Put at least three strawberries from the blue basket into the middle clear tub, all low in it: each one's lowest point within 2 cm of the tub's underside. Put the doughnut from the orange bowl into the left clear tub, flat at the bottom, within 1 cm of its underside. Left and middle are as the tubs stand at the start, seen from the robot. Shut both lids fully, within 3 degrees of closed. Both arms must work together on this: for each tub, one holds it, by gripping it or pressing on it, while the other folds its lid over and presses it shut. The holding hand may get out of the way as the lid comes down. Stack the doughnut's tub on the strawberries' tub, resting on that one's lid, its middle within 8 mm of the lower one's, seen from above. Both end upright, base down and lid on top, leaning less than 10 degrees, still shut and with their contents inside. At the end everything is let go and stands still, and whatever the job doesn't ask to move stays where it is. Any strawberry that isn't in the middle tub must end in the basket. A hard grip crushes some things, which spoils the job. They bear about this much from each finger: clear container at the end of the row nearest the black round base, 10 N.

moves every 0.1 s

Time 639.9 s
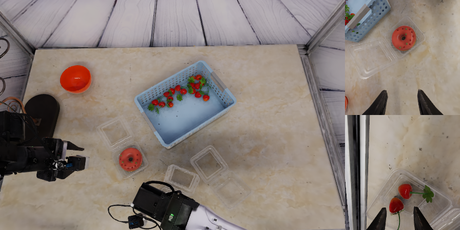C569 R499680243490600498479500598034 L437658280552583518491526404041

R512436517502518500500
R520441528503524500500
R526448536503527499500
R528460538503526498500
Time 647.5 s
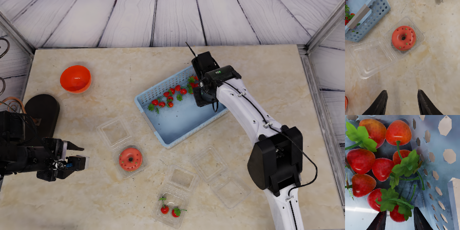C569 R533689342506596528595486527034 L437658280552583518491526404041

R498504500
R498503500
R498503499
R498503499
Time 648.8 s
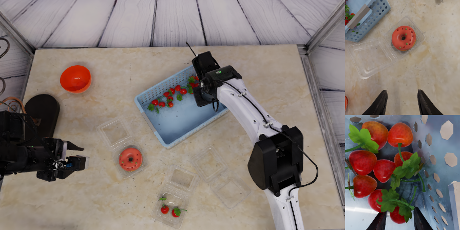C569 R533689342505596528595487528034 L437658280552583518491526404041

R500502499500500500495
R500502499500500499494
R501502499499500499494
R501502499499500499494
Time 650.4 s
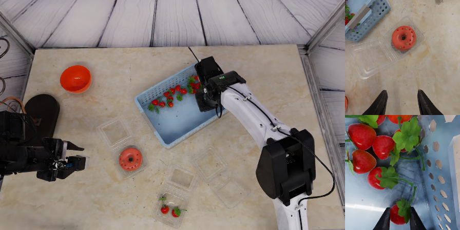C569 R535685336505596528595487529023 L437658280552583518491526404041

R485430494510497505500
R484428484508496505500
R484431473505494505500
R481430460503492504500
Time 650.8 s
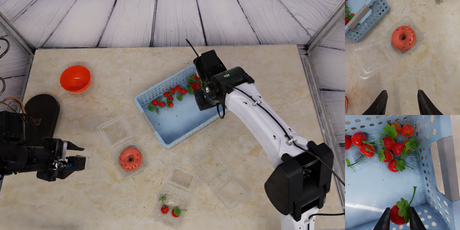C569 R531670331502595532594488533023 L437658280552583518491526404041

R478426451503491505500
R482441463503493505500
R484452465502494505500
R486462466501495505500
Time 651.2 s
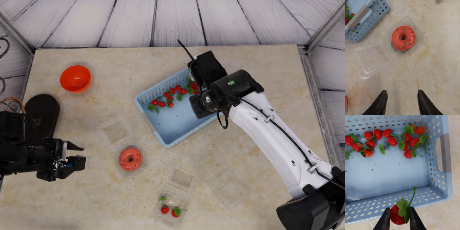C569 R526656320498595532591488540023 L437658280552583518491526404041

R486464461500495505500
R487465470502496505500
R484462468504496506500
R484464465504497507500
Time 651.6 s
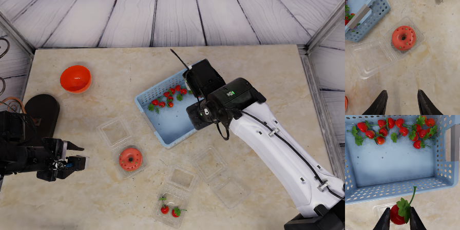C569 R523652310497595530589489545023 L437658280552583518491526404041

R483465458502496506500
R486467469503498507500
R486469469503498507500
R487475464503498507500
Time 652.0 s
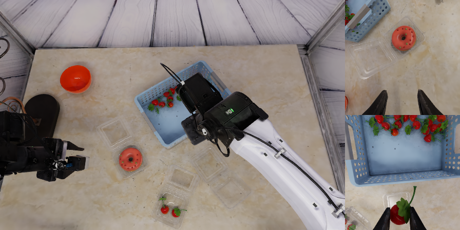C569 R519649300494595529587490549023 L437658280552583518491526404041

R485476457502497506500
R485475467503497507500
R485475469504498507500
R487480466503498507500
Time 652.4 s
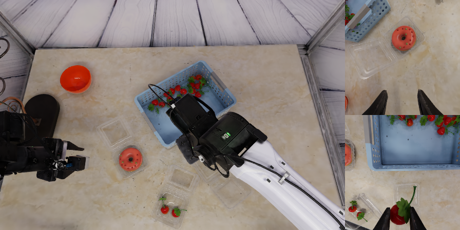C569 R516647288492596527584491554023 L437658280552583518491526404041

R486483459502498507500
R487481469503498507500
R487482471504499508500
R488485469504499508500
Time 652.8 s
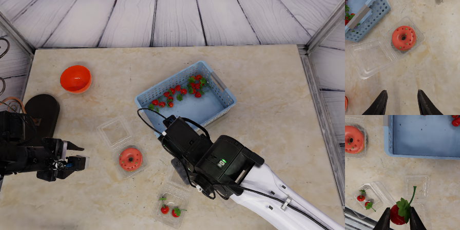C569 R513648277491596525581492558023 L437658280552583518491526404041

R486489462503498508500
R485485472504498508500
R485487474504499509500
R486491473504500509500
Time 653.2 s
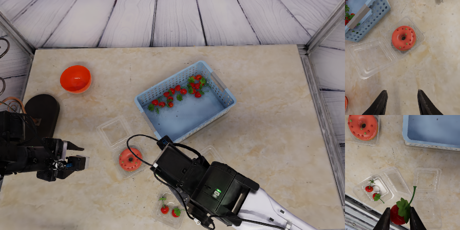C569 R510650267490597524578493562023 L437658280552583518491526404041

R487496466504499509500
R486491474504499509500
R486492477504499510500
R486493479504500510500
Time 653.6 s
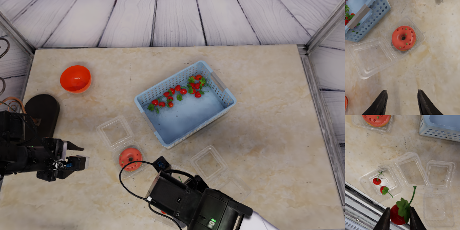C569 R508655255488597523576494565023 L437658280552583518491526404041

R488496476504500510500
R486494476503499510500
R487489486503501510500
R488488491503501510500
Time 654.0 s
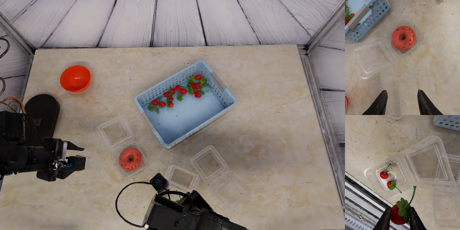C569 R507658248487597522574494567023 L437658280552583518491526404041

R489488492503501510500
R491489491503500509500
R491488492503501509500
R490487494503501509500
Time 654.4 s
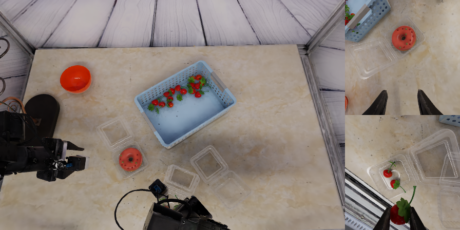C569 R506661245486596522573495568023 L437658280552583518491526404041

R490487494503501509500
R491487494503500509500
R491487494502500508500
R492485496502501508500
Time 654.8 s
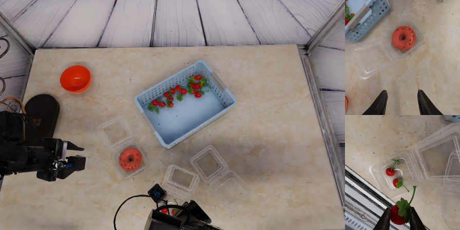C569 R506662242485596522572495569023 L437658280552583518491526404041

R492483499502501508500
R492483500502501508500
R493483500502501508500
R493483500502501508500
R493483500502501508500
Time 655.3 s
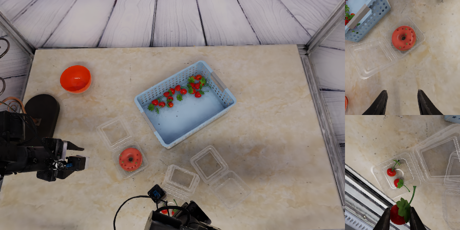C569 R505661242484596523573496569023 L437658280552583518491526404041

R493485500502501507500
R495490500502501505500
R496495500
R497497501
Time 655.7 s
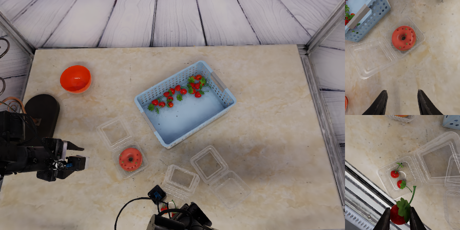C569 R504658242479595524573499568023 L437658280552583518491526404041

R498498501
R499498501
R499498501
R499499501
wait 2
R499501502500491499500
R499504503500483498500
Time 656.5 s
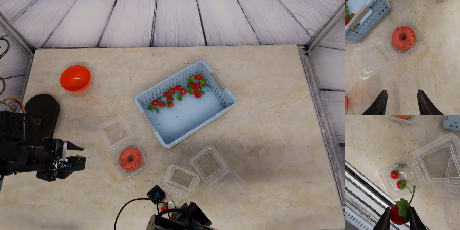C569 R504658242479595525571498570023 L437658280552583518491526404041

R499507503500477497500
R499510503500473497500
R500512502500471496500
R502515501499470495500
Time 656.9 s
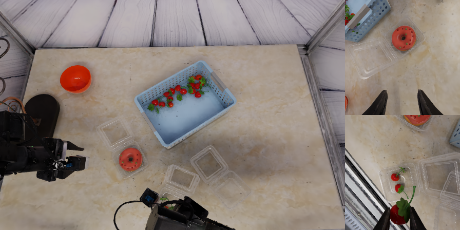C569 R502658244475594522556496582023 L437658280552583518491526404041

R503517500499469495500
R503518499498469494500
R502520498498468494500
R502521498498468494500
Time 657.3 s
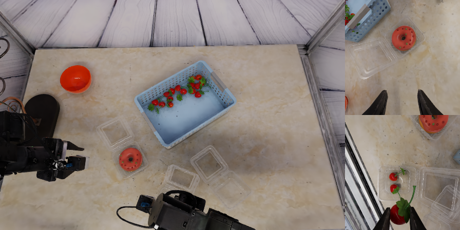C569 R502660246472595517529492595023 L437658280552583518491526404041

R502523498498468493500
R502523498497468493500
R503523498497468493500
R502522498497468494500
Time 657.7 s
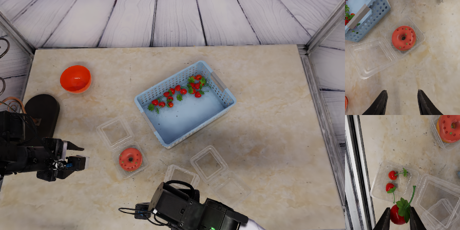C569 R502663247474596510501490599023 L437658280552583518491526404041

R501519498497468494500
R500518498497468495500
R500516498497469495500
R502516497496469495500
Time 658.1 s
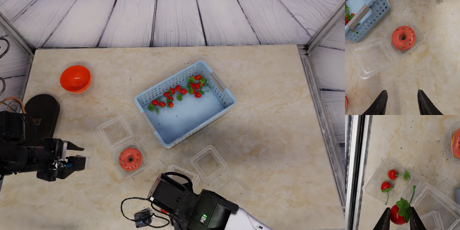C569 R502667249476597505472488595023 L437658280552583518491526404041

R503516496496469494500
R505517495495469493500
R506518494495469493500
R507518494495469493500
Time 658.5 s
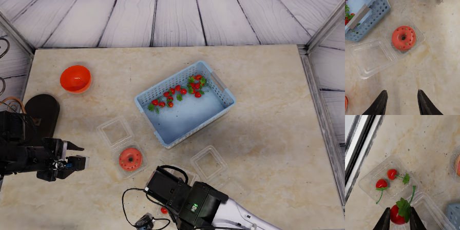C569 R500669250478598501446487584023 L437658280552583518491526404041

R508518493495469493500
R508518493494469493500
R508518493494469493500
R509518493494470492500
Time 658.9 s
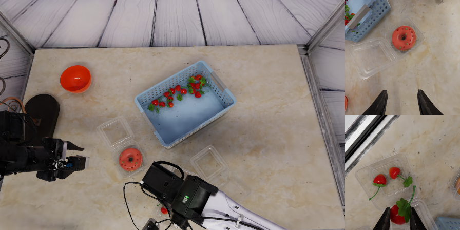C569 R500672251483598497425489565023 L437658280552583518491526404041

R510518492494470492500
R510519491494470492500
R511519492494470492500
R512519492494470491500
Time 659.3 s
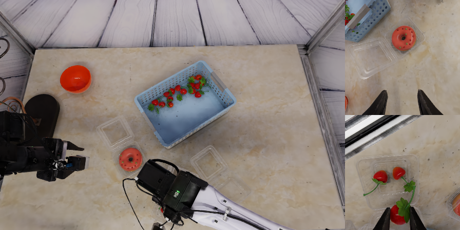C569 R500675251488599495409491541023 L437658280552583518491526404041

R513519492494470491500
R513519492495470490500
R514522492494477491500
R514524492494484492500
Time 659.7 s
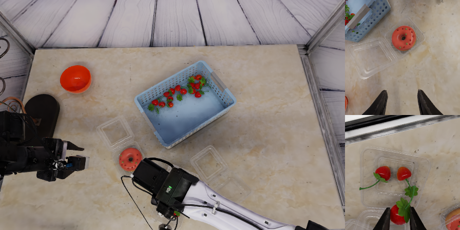C569 R499677252492600494402494520023 L437658280552583518491526404041

R514526491494491493500
R513526490494494493500
R514527490494497493500
R515524490493498493500
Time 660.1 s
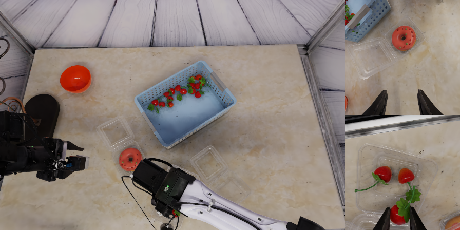C569 R499681252494600494401494513023 L437658280552583518491526404041

R515523490493498493500
R514523490493498493500
R514525489493499493500
R515527488493499493500
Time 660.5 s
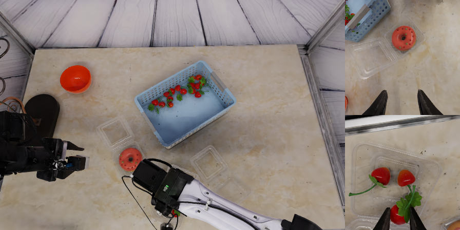C569 R499683253494600494401494512023 L437658280552583518491526404041

R516523488493499493500
R515520489493499493500
R515517489493499494500
R515517489493499493500
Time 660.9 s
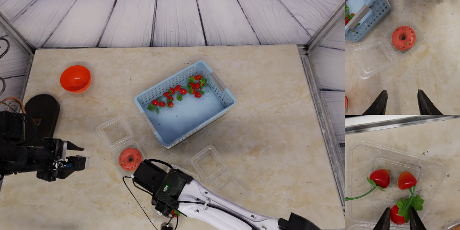C569 R499684253493600494401494512023 L437658280552583518491526404041

R516516488493499493500
R516516488493499493500
R514514489493499494500
R510509491494500496500
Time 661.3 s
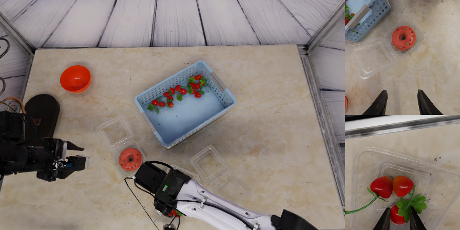C569 R501688251497600491401498511023 L437658280552583518491526404041

R506503493496500497500
R506502495497500497500
R506502497498500498500
R505502498
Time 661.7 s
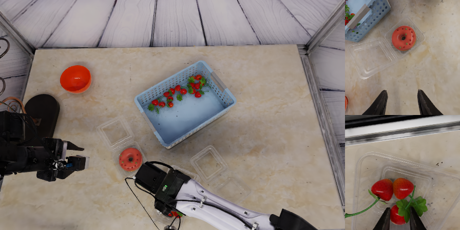C569 R502688250498599488401499511023 L437658280552583518491526404041

R504501499
R503501500
R503501500
R503501500
R502501500
R502501500
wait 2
R501500501501500499514
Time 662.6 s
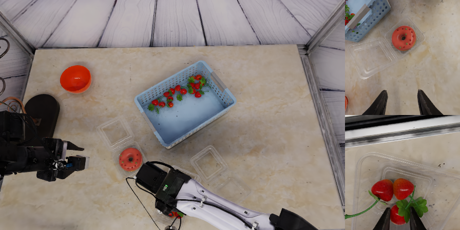C569 R503688249499599487401500511023 L437658280552583518491526404041

R501500501501500499509
hold
R493496504501501503500
R491495504501500504500
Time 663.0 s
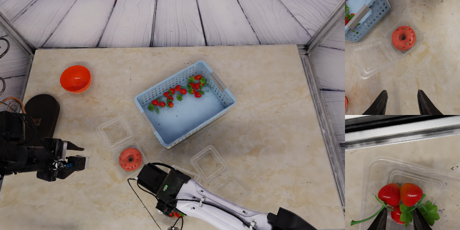C569 R505690249503599487401504511033 L437658280552583518491526404041

R491495503501500504500
R492495503501500503500
R492495503501501503500
R492496503501500503500
R494489501503504502500
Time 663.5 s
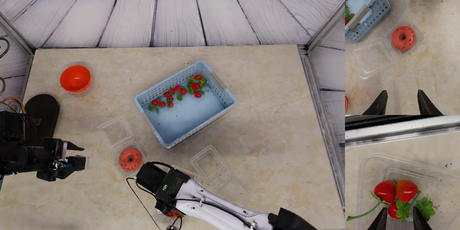C569 R504689249501599488401503511033 L437658280552583518491526404041

R494480500505508500500
R496471498508513499467
R499463495510516498467
R506468487510516498480
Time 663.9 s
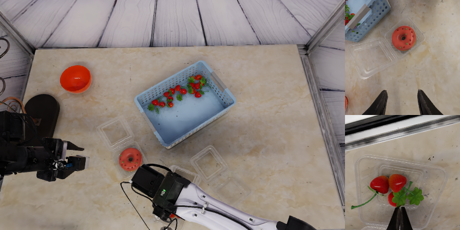C569 R502683249500600494402501522000 L437658280552583518491526404041

R512477483509515497500
R516488480508515496500
R520495478507514495500
R518501482506512496500
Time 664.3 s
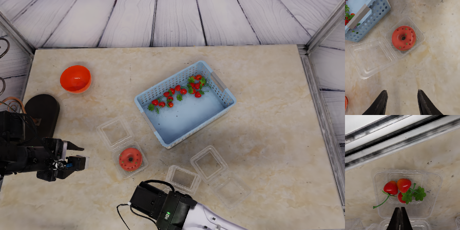C569 R504679243501600501406501533000 L437658280552583518491526404041

R515503487505510497500
R511506494504507499500
R507508497504505500500
R505508500503503501500
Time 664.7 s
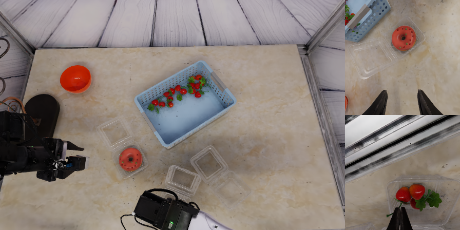C569 R508681241505600503408504539000 L437658280552583518491526404041

R503506501503501502500
R503504503503500502500
R505502505503500502500
R505500508502500502500
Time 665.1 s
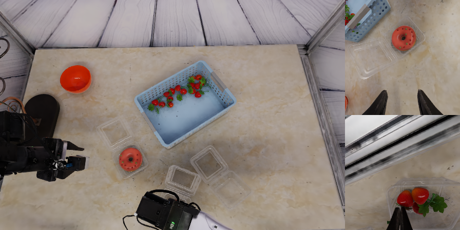C569 R509683241505600503408503540000 L437658280552583518491526404041

R505498509
R505497511
R506498510
R506498510
